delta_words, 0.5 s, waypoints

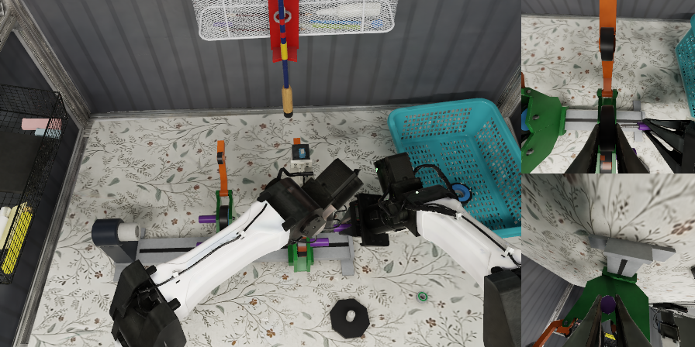R 122 831 374, -54 82 20, 3 25 -97, 17. L 29 746 390, -2 82 57, 100 1 2, 18. Camera 924, -6 85 53, 100 7 0

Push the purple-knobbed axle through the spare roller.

R left 14 up 25 away 16 tipaway 6 ccw 1 tipleft 6 close 6 L right 0 tipaway 0 close 2
